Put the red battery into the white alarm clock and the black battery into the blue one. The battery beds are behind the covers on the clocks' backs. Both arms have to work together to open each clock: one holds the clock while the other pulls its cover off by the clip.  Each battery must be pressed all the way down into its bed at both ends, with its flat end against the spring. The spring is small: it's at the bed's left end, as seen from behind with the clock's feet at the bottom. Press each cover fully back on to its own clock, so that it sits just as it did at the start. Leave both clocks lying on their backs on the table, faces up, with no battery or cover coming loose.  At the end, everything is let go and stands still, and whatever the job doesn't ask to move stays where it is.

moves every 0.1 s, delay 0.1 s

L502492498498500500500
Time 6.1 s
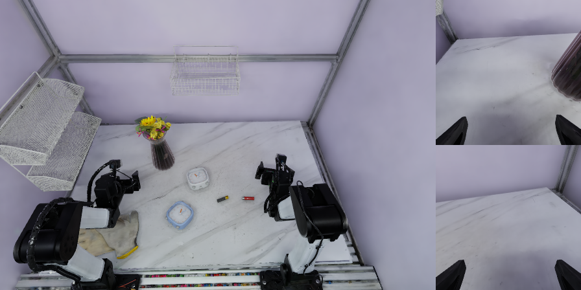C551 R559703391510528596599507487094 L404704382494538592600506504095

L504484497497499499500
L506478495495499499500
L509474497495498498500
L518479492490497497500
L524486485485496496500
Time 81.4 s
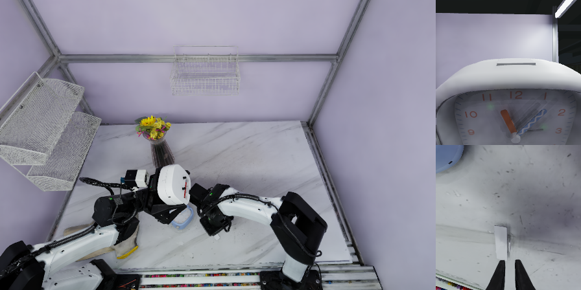C551 R499713325499600500582501558009 L480626321589454500500500400090

hold
hold
R500505500
R499510500
R499512500
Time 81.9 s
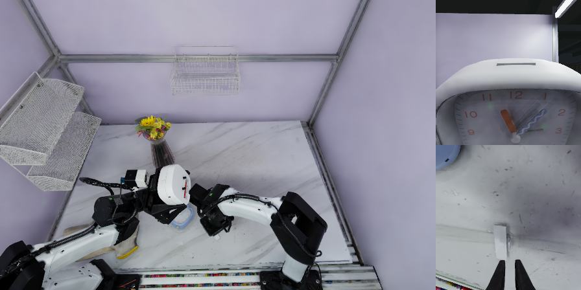C551 R499714325499600500582501557009 L480626321589454500500500400090

R496512502
R494508503
R494507504
R494508504
R495510504
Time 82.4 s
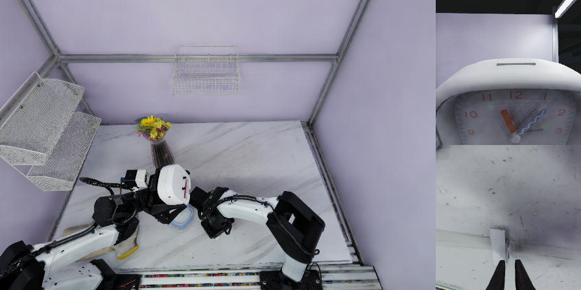C551 R500718324500600499582500557009 L480626321589454500500500400090

R495510503
R495506503
R495503504
R495502504
R495502504
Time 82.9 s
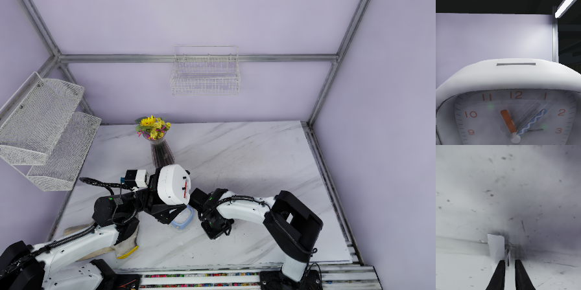C551 R500720324501600499582500557009 L480626321589454500500500400090

R496502503
R496502503
R497502503
R497502502
R498502502
R499502501
R499502501
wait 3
R500501500500500500495
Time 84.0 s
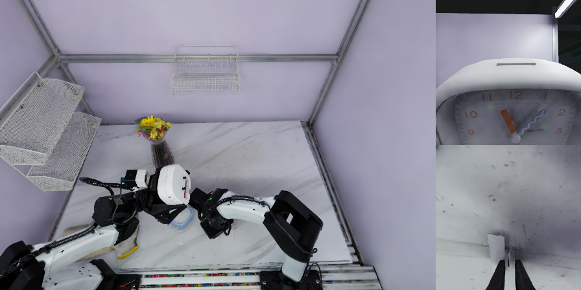C551 R499720325499600500582501557009 L480626321589454500500500400090

R500501500500500500495
R501501500500500499495
R502501500
R502501500
R502501500
R502501500500500499507
R502501500
R502501500
R502501500
R502501500
R502501500
R502501500
R502501500
R502501500
R502501500
R502501500
R502501500
R502501500
R502501500
R502501500500500499514
R502501500500500499510
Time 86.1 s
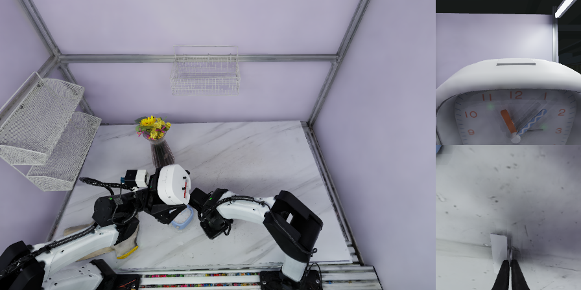C551 R499720325499600500582501557003 L480626321589454500500500400090

R501501500499500499506
R500501498
R499501498
R499501498
R499498498
R499495498
R497495500
R496495502
R496495502
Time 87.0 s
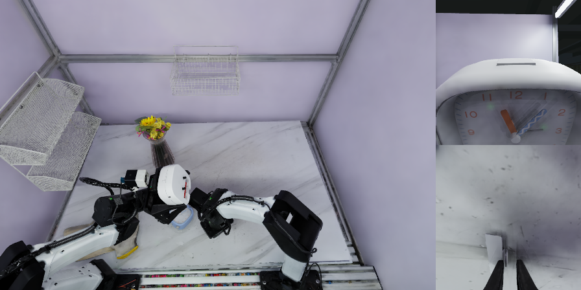C551 R499720326500600501582499557012 L480626321589454500500500400090

R496497502
R496498500
R497499500
R497500500
R497500500
R497500500
R497500500
R497500500
R497500500
R496500500
R497500500
R497500500
R497500500
R497500500
R497500500
R497500500
R497500500
R497496500
R497491500
R497490500
R497489500
R495490501
R494490502499501502500
